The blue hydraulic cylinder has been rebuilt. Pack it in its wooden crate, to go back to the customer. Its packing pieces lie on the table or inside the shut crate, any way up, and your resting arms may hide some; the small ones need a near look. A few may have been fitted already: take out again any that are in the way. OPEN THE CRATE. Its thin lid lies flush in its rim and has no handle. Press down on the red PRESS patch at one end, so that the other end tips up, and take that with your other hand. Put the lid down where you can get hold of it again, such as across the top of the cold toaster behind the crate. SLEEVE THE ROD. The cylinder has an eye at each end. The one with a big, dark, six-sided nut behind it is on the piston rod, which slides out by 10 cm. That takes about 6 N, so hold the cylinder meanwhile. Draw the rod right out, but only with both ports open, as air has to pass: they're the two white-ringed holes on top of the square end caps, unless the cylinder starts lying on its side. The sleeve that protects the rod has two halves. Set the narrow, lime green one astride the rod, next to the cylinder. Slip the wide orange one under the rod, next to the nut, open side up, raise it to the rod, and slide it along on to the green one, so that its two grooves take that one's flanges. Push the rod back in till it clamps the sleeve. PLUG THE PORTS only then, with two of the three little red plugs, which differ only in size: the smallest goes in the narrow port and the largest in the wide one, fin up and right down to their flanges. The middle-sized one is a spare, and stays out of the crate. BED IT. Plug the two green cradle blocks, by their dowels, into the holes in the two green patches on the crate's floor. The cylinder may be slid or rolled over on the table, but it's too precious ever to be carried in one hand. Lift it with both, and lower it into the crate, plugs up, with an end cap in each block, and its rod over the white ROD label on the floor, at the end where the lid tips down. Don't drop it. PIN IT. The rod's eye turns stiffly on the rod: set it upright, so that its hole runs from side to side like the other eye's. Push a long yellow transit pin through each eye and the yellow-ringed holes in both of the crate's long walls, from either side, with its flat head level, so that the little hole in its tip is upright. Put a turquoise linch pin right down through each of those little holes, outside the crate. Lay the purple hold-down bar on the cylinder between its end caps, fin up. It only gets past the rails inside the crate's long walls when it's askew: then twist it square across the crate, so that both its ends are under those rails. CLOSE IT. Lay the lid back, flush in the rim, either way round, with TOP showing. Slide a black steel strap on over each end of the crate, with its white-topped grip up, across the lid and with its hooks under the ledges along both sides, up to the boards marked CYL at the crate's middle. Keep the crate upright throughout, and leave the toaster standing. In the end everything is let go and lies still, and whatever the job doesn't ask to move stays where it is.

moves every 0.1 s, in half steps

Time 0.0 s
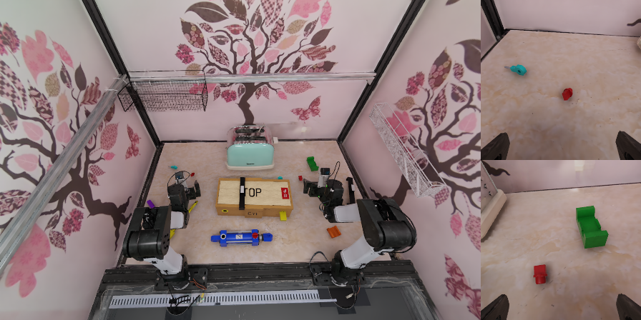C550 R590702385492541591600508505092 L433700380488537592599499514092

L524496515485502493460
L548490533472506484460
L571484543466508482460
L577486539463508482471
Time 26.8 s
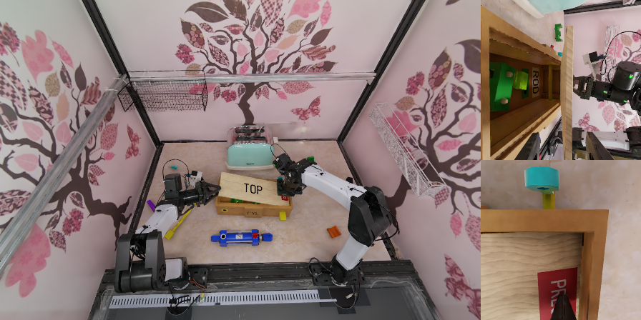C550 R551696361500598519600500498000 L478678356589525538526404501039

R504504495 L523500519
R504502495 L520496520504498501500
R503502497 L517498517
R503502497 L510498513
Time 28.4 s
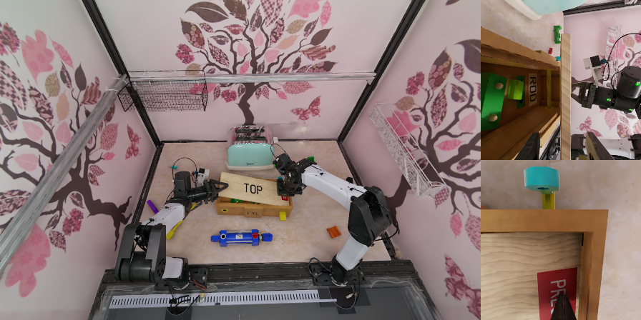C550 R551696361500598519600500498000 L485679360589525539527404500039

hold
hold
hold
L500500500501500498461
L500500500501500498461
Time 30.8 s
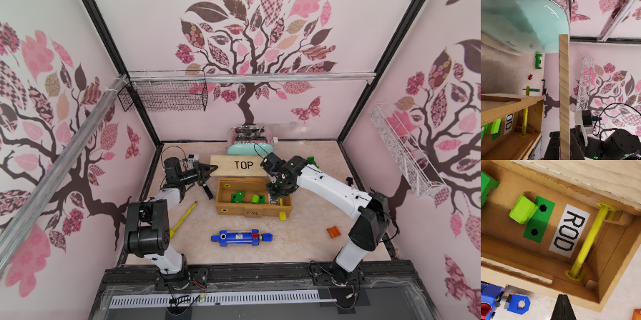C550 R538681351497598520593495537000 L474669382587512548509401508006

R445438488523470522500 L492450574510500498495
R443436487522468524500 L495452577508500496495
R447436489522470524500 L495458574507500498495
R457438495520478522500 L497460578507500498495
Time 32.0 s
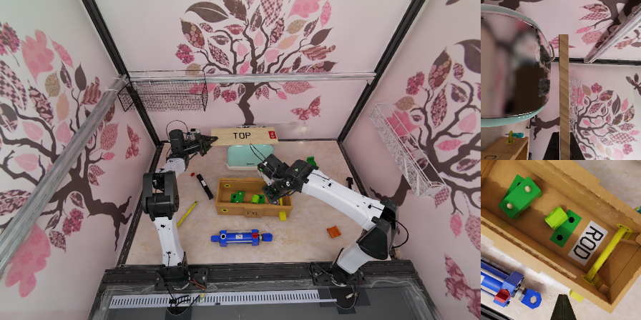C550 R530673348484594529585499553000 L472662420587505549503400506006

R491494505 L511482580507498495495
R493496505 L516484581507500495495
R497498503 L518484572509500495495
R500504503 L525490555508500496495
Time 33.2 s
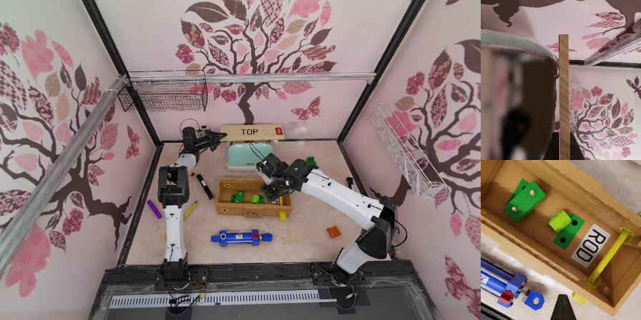C550 R529673348482594528584500554000 L481669432589501545499400506006

L504502501512500502495
L503502503510500501495
L503506503510500501495
L503510503509500502495
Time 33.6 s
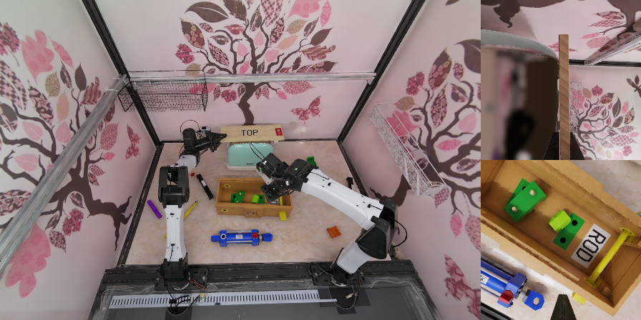C550 R529673348482594528584500554000 L481671432589500545498400504006

L504508501509500502495
L504506501507500501495
L504504501506500502495
L503504503
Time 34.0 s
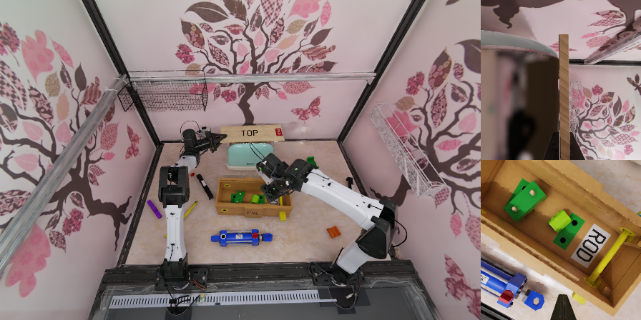C550 R529673348482594528584500554000 L481671432589500545498400503006

L503504503
L503504503
L503504503
L503504503
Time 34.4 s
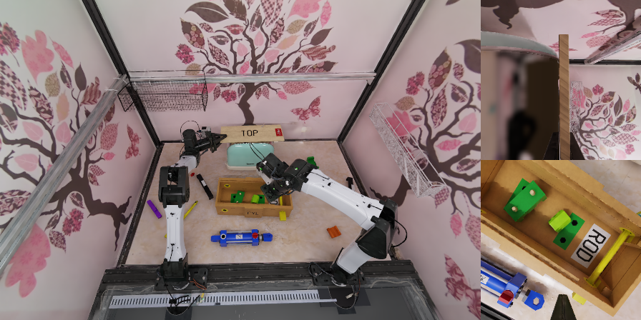C550 R529673348482594528584500554000 L481671432589500545499400502006

L503502503
L503502503
hold
hold
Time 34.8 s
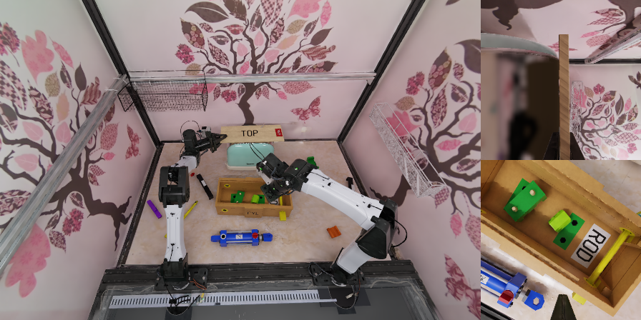C550 R529673348482594528584500554000 L481671432589500545500400500006

hold
hold
hold
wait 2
R505504509493514505521 L498500499498500499529
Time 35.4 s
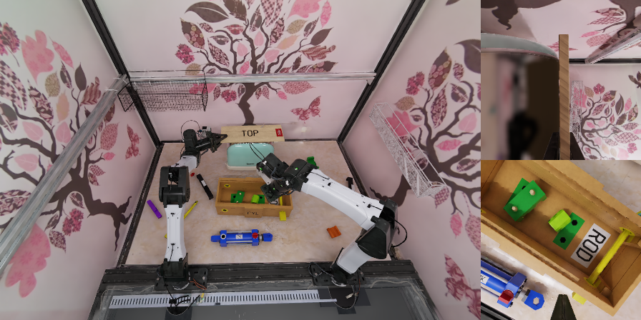C550 R529673348482594528584500554003 L482671432589500545500400500009

R507508519485528508521 L496502499498500499529
R510510529478540510515 L487498494500500500521
R511510533476548514500 L476496488
R512510529473550514500 L467496483
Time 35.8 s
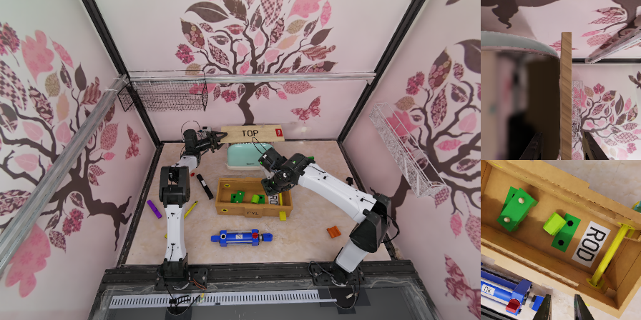C550 R530674353483596523592507538020 L482672432589500545499400501033

R514510524473550514500 L464496478
R514510524472552515500 L455484476
R515510526472552515500 L451468477510500501500
R516510524470552514500 L443462471510500501500
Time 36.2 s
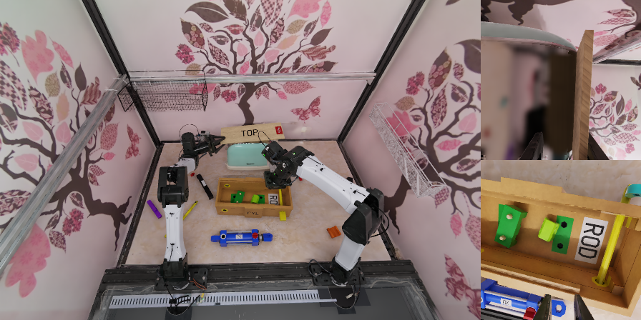C550 R532676358482597515598516512020 L478677430590502544499400505033

R516510524471552512500 L437460466510498501500
R515512523471552512500 L425448458506494500500
R518512523471552512500 L418436455504490501500
R517510520473546511500 L426412448502486501500
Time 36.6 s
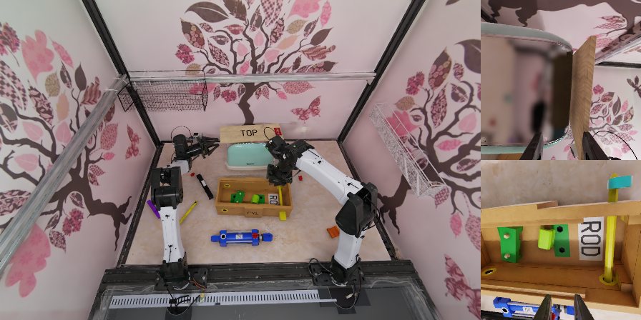C550 R535678363479598508596522485020 L469675426588502547498400508033

R517508517475542511500 L443392444502484501500
R514506514477538509500 L459384440503484503500
R514506512478536508500 L470392436502482504500
R514508514478536508500 L471408432496480505500
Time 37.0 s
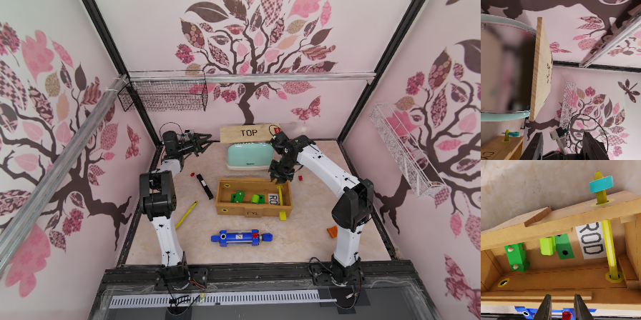C550 R537679367476597503591523466020 L464660417585503552498400510033

R515510513479534506500 L468424432493478505500
R517510514479536506500 L488446427486478507500
R517508514478536508500 L509464424481480507500
R517506514478534508500 L524478421477482509500
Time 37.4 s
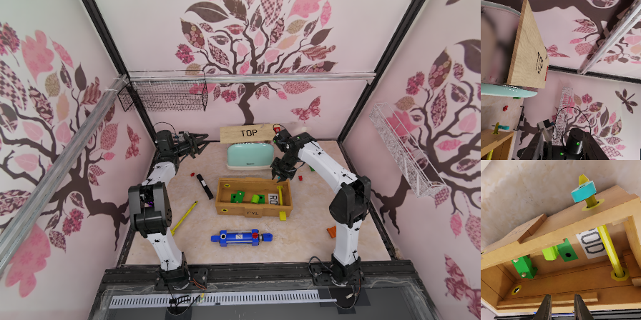C550 R539680370473596499583523449020 L463652407580510560499402518033

R518508515478534508500 L543500429477488512500
R518508513479534506500 L557516438477494515500
R518510513479534506500 L562532445477496515500
R513506506483524504500 L538530461483496511500
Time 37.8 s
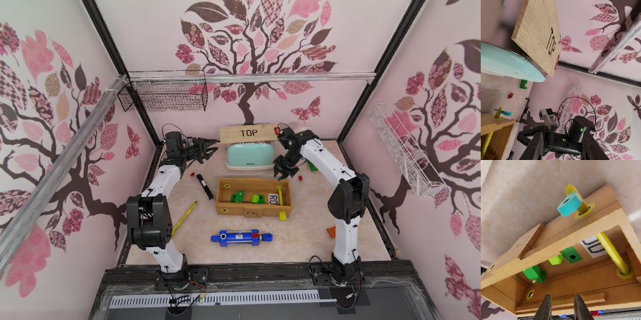C550 R541681373470595496574521435020 L475654398579521558504405530033

R514506509482526506500 L535530461486496514500
R515506510482528506500 L539526460487498515500
R518508513479532506500 L550528453487502518500
R523510514476534506500 L559528445488506521500
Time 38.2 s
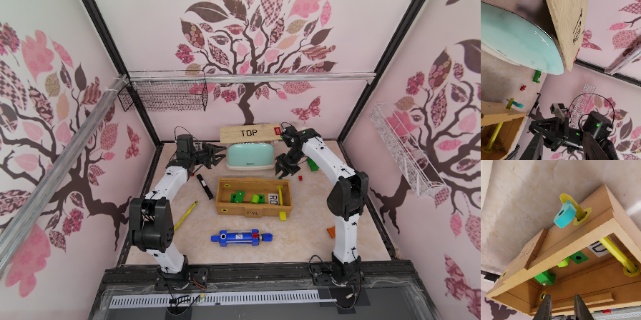C550 R543682376467594495564518426020 L484660393578532553511409540033

R521510512476534506500 L554532441486506523500
R521510512476534506500 L549534442486504523500
R515506504481524505500 L525520458493502518500
R515506504481524505500 L521520453495502519500
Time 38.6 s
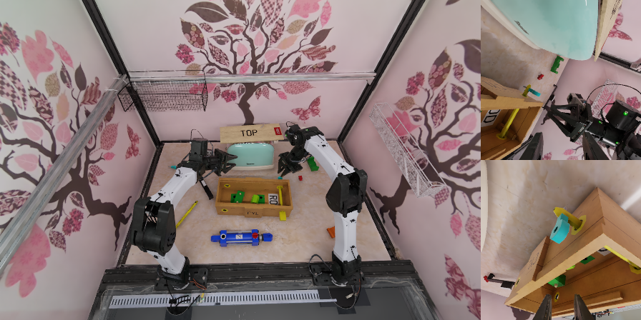C550 R546683380463593493552514416020 L495666386578544545521415547033

R515506504479526506500 L524524447492504522500
R519508508476530506500 L533528436491508524500
R517508504481524505500 L524518447495508519500
R519508505479526506500 L515520445495508522500
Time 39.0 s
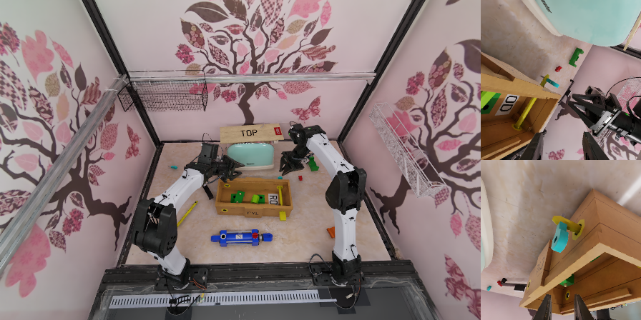C550 R548683382460591491542509410020 L502672378575555537532421552033

R519506503479528506500 L514522439495508525500
R522508508476530506500 L521524429494510526500
R524512512475532508500 L525524417494514529500
R524514515475532508500 L517528415493514530500
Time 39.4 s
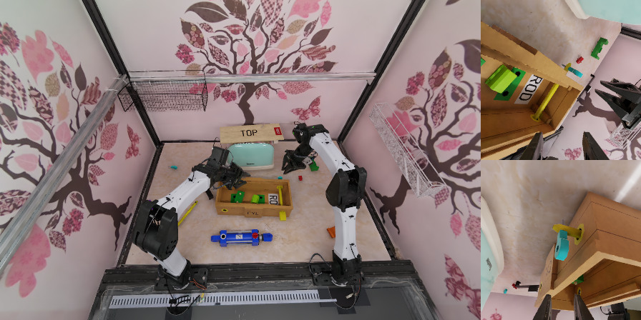C550 R551684385456589490529504404020 L508677368570566528546429553033

R521516510475530508500 L503528422493512530500
R515518504479526506500 L497528419494514532500
R507522498479522506500 L493528415495516535500
R503522497483518504500 L490522421497514531500
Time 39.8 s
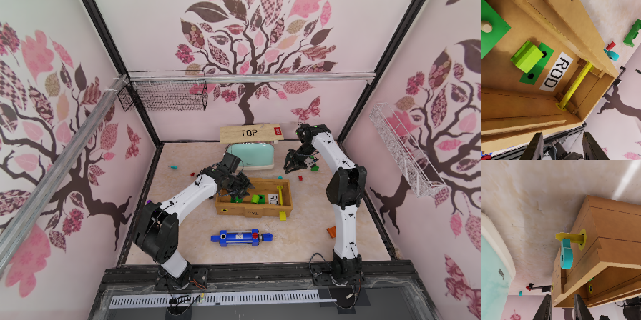C550 R553686387453588490518498402020 L512683356561577518561440552033

R495532493486514504500 L486522418496516533500
R492542491487510503500 L481522416497518534500
R492536491490508502500 L477516431498516530500
R494518495495504503500 L474518428499520533500
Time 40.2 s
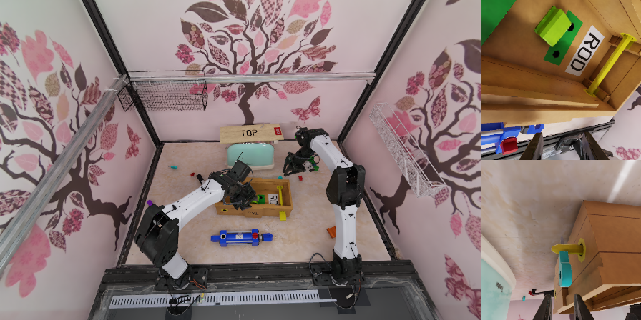C550 R553691387452587488514494401020 L514687344550586508574452546033

R495504496 L470518423498522537500
R497500495 L471510442501516530500
R496500492495502503500 L473506438500520531500
R498500490493502502500 L471502442503522534500
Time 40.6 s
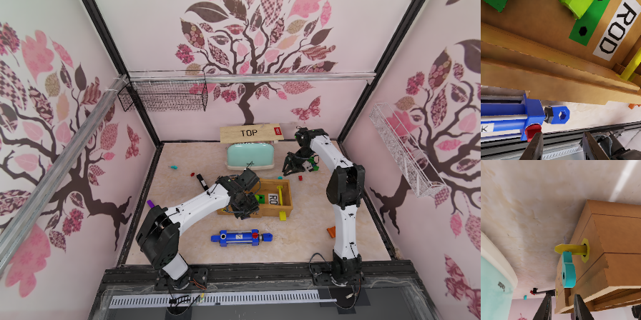C550 R552692387452587489514495401020 L513691334538593502585464538033

R498500490494502500500 L473498438503528539500
R498502490 L476500435502532541500
R499502492 L473504457501522533500
R501500493 L471506466500518531500
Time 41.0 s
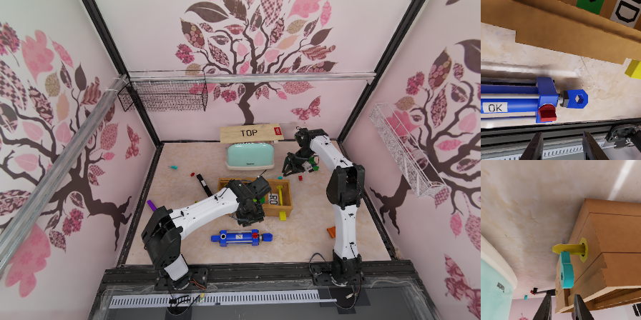C550 R552692387451586488513493401020 L515690326526597499594476524033

R501500496 L475504471501516530500
L482498475502518528500
L483498480503512521500
L480498486502510520500
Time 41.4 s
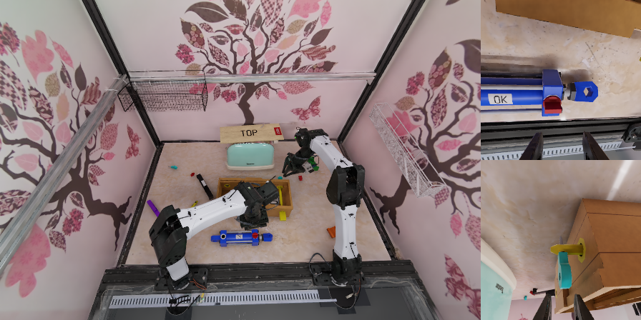C550 R552692386451586487512492401020 L516691321515599497598486515033

L481498489502510520500
L486498488502512520500
L489498485502514520500
L486498486503514521500
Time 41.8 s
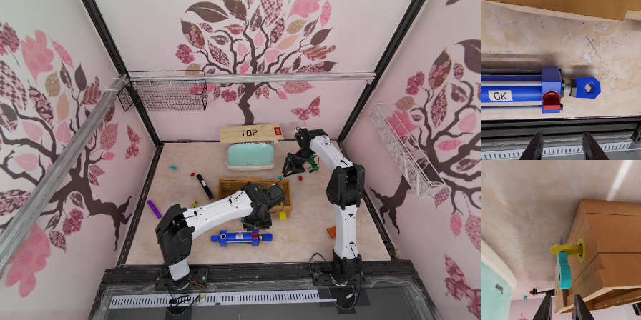C550 R552692386451586487512492401020 L518691319509600498599491509033

L484496492502512520500
L478498495503508515500
L473498498503504513500
L472498500501500511500
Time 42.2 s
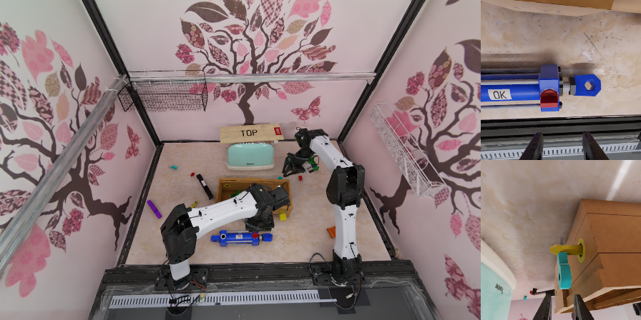C550 R552692386451586487512492401020 L519691319505600498600495506033

L473498498499500510500
L474498499501500508500
L479496500502500507500
L484496500
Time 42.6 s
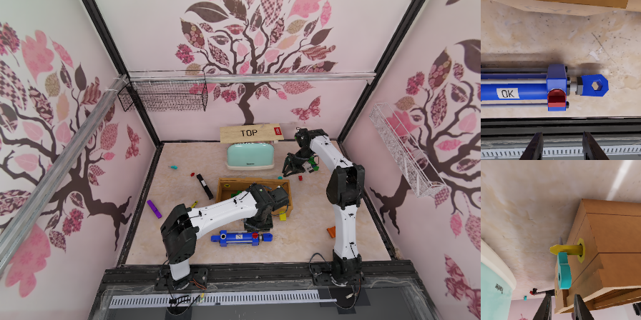C550 R552692386451586487512492401020 L517691318502600498600498505033

L490498499
L493496499
L496496499
L497498497
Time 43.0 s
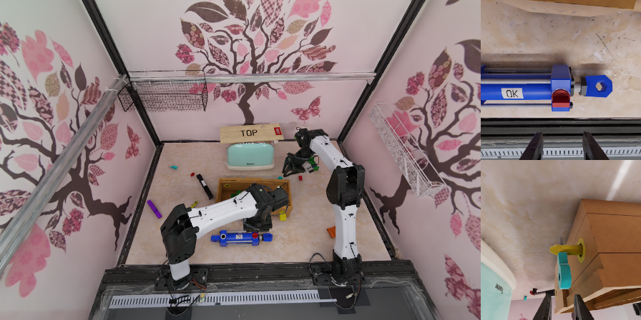C550 R552692386451586487512492401020 L516691318500600499600500505033

L498498499
L501498498
hold
hold
hold
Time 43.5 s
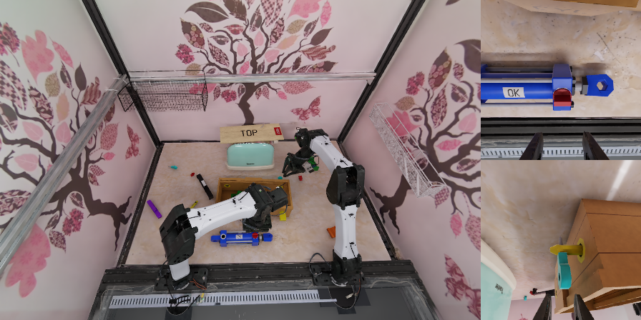C550 R552692386451586487512492401020 L516690318501600499600499505033

R498500499502502501500 L504526501500500500513
R498500499503504503500 L506552502501502498513
R494498500506506502500 L506564502500500500507
R492490506510506503500 L510560506
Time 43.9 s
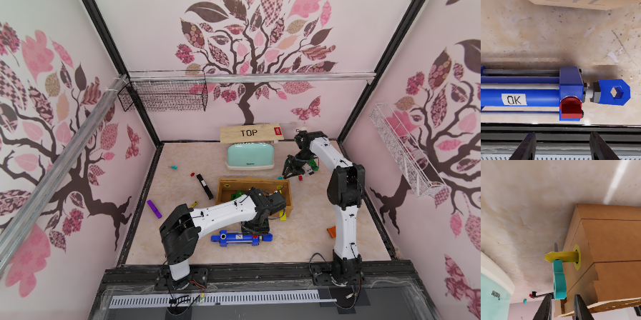C550 R553694385451586487511491401020 L514697317498600497600502505046

R491488508510506503500 L518544510502500494500
R489494507509504502500 L516540508
R488504505506502502500 L515540507
R486508504 L513540506
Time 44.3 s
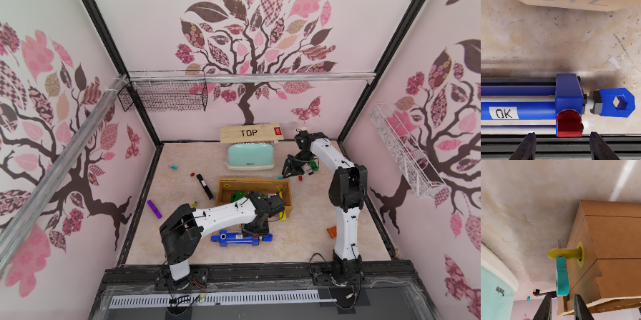C550 R552694385451586490509494401020 L514702318500600499600500505046

R487508503 L512532505
R489506504 L512524505
R489504504 L510520503
R489504504 L509520502
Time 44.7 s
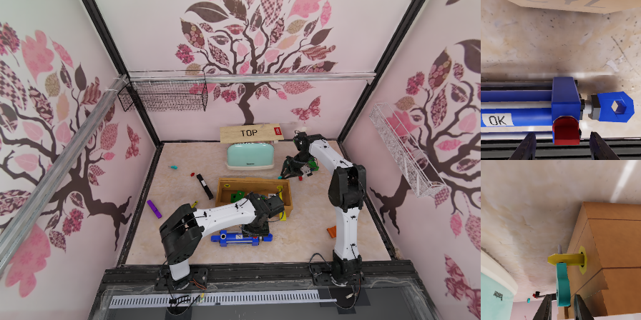C550 R551696385451586490509494401020 L515703318502600499600498505046

R487504503 L506520502
R489506501 L504520501
R487504503 L504516501
R487504503 L503510500
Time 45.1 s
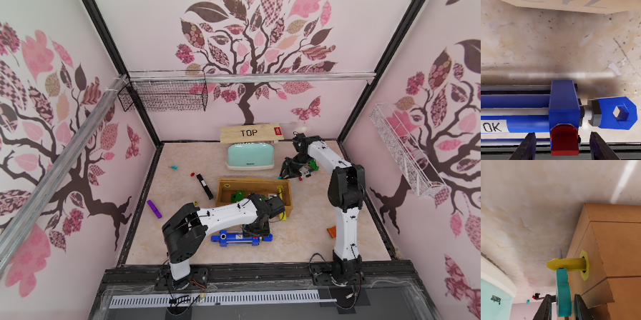C550 R550698385451586490509494401020 L515705318501600499600499505046

R487504503 L503504500
R489506501
R490504502
R493498502
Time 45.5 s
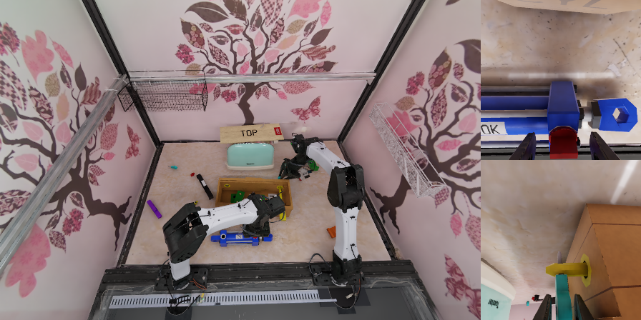C550 R549700385451586490509494401020 L516705319501600499600499505046

R495494503
R495494503
R496494502
R496494502
R494494500
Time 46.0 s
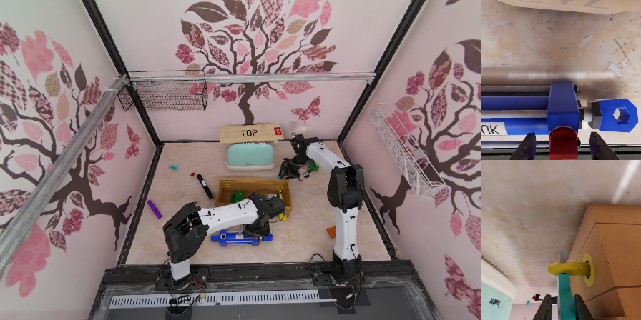C550 R548699385450586491509495401020 L516705319501600499600499505046

R496496499
hold
hold
hold
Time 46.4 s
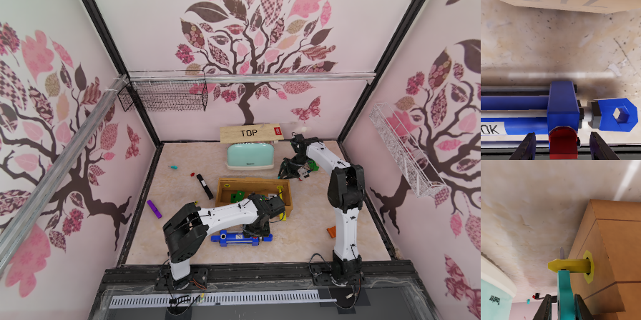C550 R548699385450586492509496400020 L516705318501600499600499505046

hold
R500500500500500500486 L500498500500500500464
R500500500500500500486 L500498500500500500464
R500500500500500500494 L500498500500500500480
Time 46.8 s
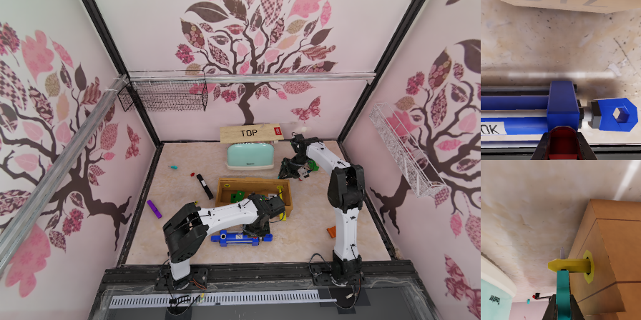C550 R548699385450586492509496400010 L516705318501600498600499505020

L500498500500500500490
L500498500500500500490
L500498500500500500490
R500492500 L498486499
R500482497 L497472497
R500474497 L498462499
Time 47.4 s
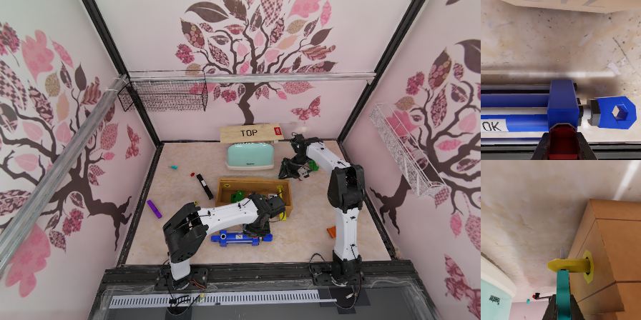C550 R548699385450586492509495401010 L516704318500600498600500505020

R500468497 L497456497
R498462499498500499500 L496454499
R498462499 L491452498
R500464497498498499500 L493432502503498497490
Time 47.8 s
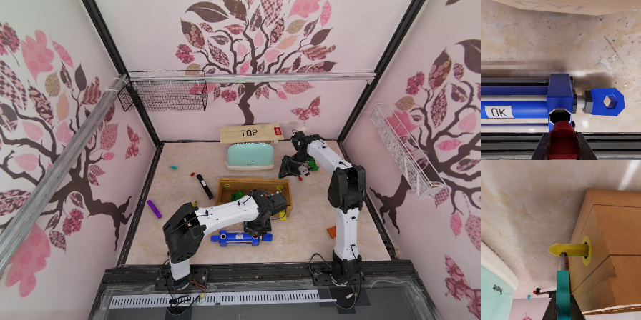C550 R548694385450586492509496400010 L516699319500600498600500505020

R504472495500496497500 L493412505505496494490
R504480495 L493416505505496491490
R511478499504494493500 L487410503506492490490
R519474503507492488500 L479406503505490491490
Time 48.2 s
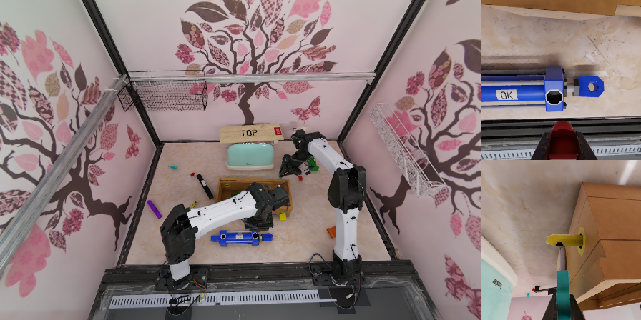C550 R548691385451586491509495401010 L518688319504600500600496505020

R526468506513490482500 L478398508506486490490
R523476504510492485500 L479416509505488491490
R540466505516488474500 L459424521504474493490
R556452508524486465500 L442428535504460493490
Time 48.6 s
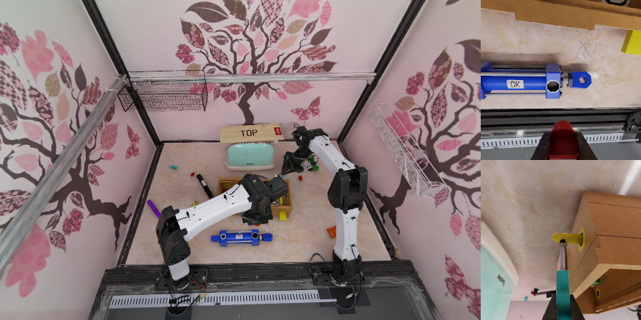C550 R551687386457590494513500401010 L516677322508600503599492512020

R570454517533482457500 L432438550502446494490
R577466520536480454500 L429448553502442494490
R584488518534480450500 L428466549501442496490
R587508521531480448500 L427482546500442500490
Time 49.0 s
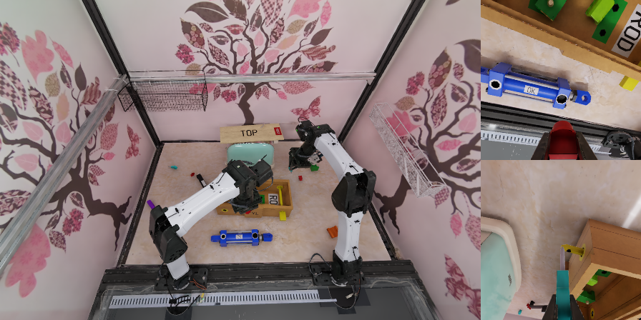C550 R560681386474596506522512403010 L506671331508600504591491540020

R588522519529482443500 L429488545500442500490
R590522526532482443500 L430492543500444500490
R593518526532484443500 L427498541500444500490
R595512527533484442500 L424502535499442502490
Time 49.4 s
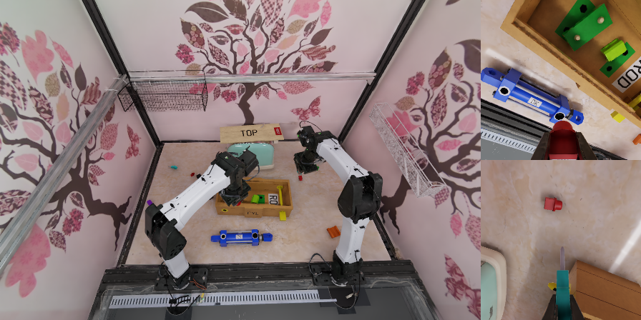C550 R571686385496599515534515407010 L496672339506600504577492564020

R593510526533484442500 L422504531499442502490
R596510526532486440500 L423504532500442500490
R596510523530488439500 L423506530502442501490
R597510521530490439500 L423508530502442501490
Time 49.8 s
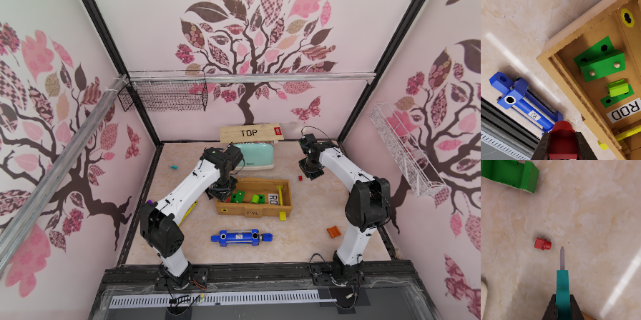C550 R582691383518595525545515412010 L484674345504600502555496583020

R598514517529492438500 L424510528502442501490
R598514517530492436500 L424514528504442501490
R592524515527496439500 L430518525504446501490
R583534512523498444500 L435520521504450501490
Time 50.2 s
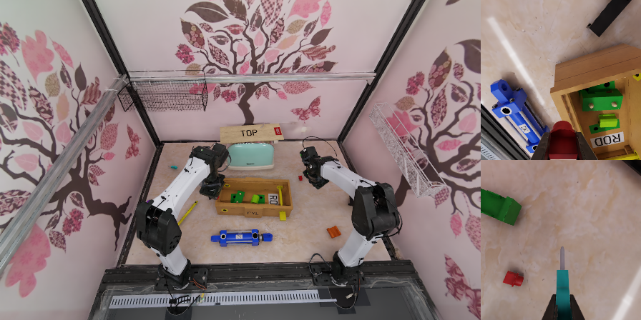C550 R593698380540586533553509416010 L473678349502600500530499595020

R574530515521500453500 L446516520506458502490
R566532508520502457500 L449524520507462501490
R563532503518502460500 L449534520507462501490
R560538493516502462500 L446542520506462502490
